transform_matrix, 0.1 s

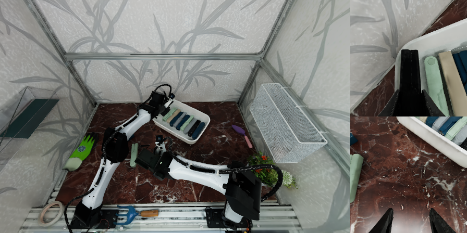R 250 3 124, 63 5 -77, 10 -99 1, 47. L 619 2 106, 75 -26 -61, -58 -70 -42, 30. Camera -47 -60 795, 64 0 -77, -1 -100 0
right matrix: 0.768 0.100 0.632 0.250 0.086 -0.995 0.053 0.003 0.634 0.014 -0.773 0.124; gripper: 0.047
left matrix: 0.318 -0.578 0.752 0.619 -0.663 -0.702 -0.259 0.002 0.677 -0.416 -0.606 0.106; gripper: 0.030

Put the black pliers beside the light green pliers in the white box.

right matrix: 0.769 0.100 0.632 0.250 0.087 -0.995 0.052 0.002 0.634 0.015 -0.773 0.123
left matrix: 0.318 -0.570 0.758 0.621 -0.657 -0.709 -0.258 -0.002 0.684 -0.415 -0.600 0.077; gripper: 0.023
